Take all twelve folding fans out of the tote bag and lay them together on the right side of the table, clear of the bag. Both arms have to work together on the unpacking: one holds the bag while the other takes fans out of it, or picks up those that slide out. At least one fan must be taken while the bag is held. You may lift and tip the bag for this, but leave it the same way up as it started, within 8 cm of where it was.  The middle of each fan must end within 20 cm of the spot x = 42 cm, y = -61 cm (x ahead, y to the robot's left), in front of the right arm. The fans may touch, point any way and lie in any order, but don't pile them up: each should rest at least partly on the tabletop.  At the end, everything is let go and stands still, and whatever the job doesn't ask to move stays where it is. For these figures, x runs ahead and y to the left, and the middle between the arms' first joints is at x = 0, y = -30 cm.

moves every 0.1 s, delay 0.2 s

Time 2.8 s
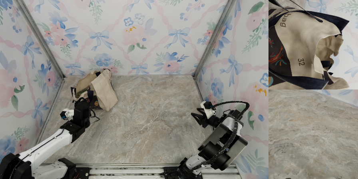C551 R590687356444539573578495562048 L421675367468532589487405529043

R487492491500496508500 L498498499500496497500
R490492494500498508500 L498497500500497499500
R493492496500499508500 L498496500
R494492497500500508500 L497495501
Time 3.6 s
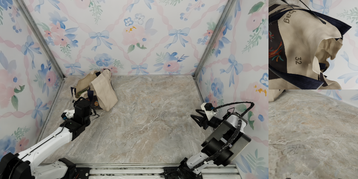C551 R587685352437536569573498568048 L421674367466534588476407527043

hold
hold
hold
L497505511501500499500
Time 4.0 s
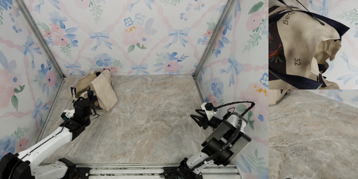C551 R586685352436534568573500568048 L421674367465534587476407527043

L493509522501499497500
L495507521502500497500
L495503523504501495500
L498498522506502494500
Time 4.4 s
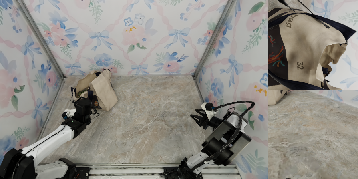C551 R586685352436534569573500568048 L419678370463536586476407528043

L498498521505502495500
L498499520505502495500
L499497518505502495500
L498496517505502495500
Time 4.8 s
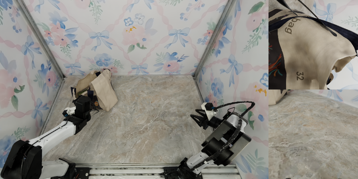C551 R586685352436534569573500568048 L417680375463536586473408527043

L499496515505502495500
L499497513504502496500
L499498513504502496500
L499498513504502496500
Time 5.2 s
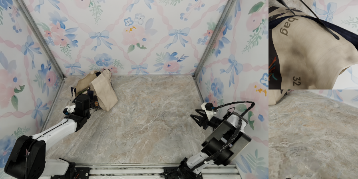C551 R586685352436534569573500568048 L416681379463535586470408525043

L499498512504502496500
L500496510504502497500
L501495507504502497500
L501495506503502497500
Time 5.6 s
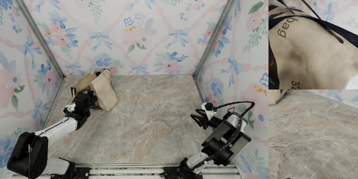C551 R587685352436534569573500568048 L415682382464535586469408525043

L501495505503501498500
L500495505503501498500
L500497504502501498500
L500498503
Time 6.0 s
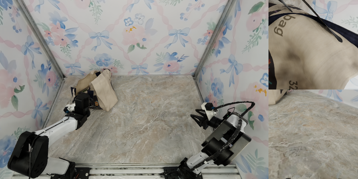C551 R587685352436534569573500568048 L415681382464535587468408524043

L501498502
L501498501
hold
hold
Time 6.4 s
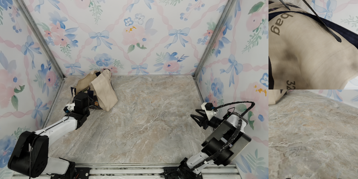C551 R587685352436535569573500568048 L415681383465534587467408523043

hold
hold
L500500500500500500460
L500499500500500500460
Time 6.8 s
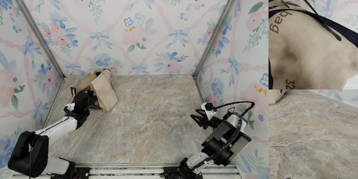C551 R587685352436535569573500568048 L416681383466534588467408523043

L500500500500500500479
L501508497496501503491
L500502496494503505492
L499494495492505507492
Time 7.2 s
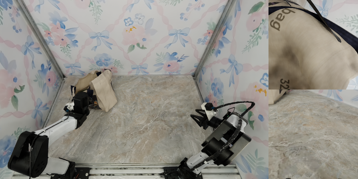C551 R587685352436535569573500568048 L415678384465531589464409518008

L499473493489509510492
L499454491487512513492
L501440489486516516492
L502435488486518517493
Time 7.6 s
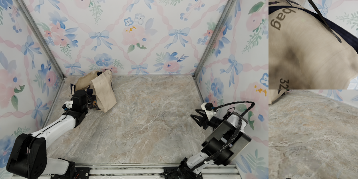C551 R587685352436535569573500568048 L415674384468534588468408523008

L506440487490520516493
L510445486494521515493
L516451483499522514493
L521453481502524514493
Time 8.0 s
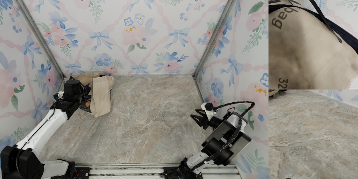C551 R587685352436535569573500568048 L416660382477546586489411545007

L525455478504524514493
L528455477506525513493
L523459484508518509493
L522459487509517508493
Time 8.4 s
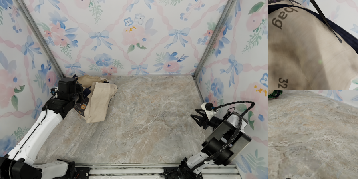C551 R587685352436535569573500568048 L421655376490552585513416553007

L520459489510515507493
L519458489511515507493
L514460491511511504493
L516456493512514506493
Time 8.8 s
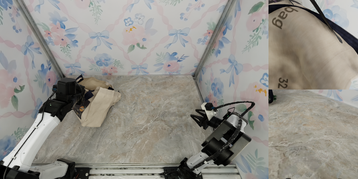C551 R587685352436535569573500568048 L427652372500554584531420551007

L520453494513517509493
L519453496514516508493
L515454499515513506493
L509456502516507502493
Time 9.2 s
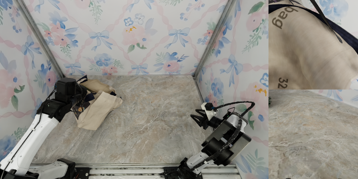C551 R587685352436535569573500568048 L432650368508556582545424547007

L505457504516504500493
L503457505516501498493
L502458505515500497493
L502458505515500497493
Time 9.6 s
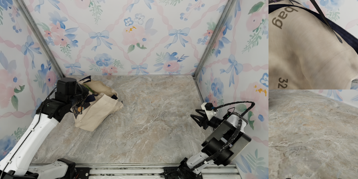C551 R587685352436535569573500568048 L435649367512557581553427543007

L502458505515500497493
L501459506516499496493
L500462507515499496493
L500467507514498496493
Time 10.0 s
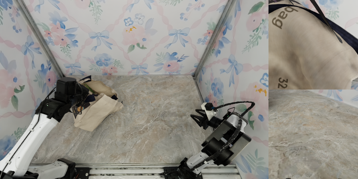C551 R587685352436535569573500568048 L435648367513557581555427542007

L500473508511498497493
L500480508509498497493
L500487507507499498493
L500492505504499498493
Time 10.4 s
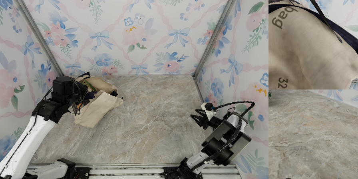C551 R587685352436535569573500568048 L435642367514550586553423536007

L500496503
hold
hold
hold
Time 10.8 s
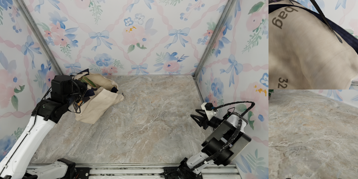C551 R587685352436535569573500568048 L435639368514546588552421533007

hold
hold
hold
hold
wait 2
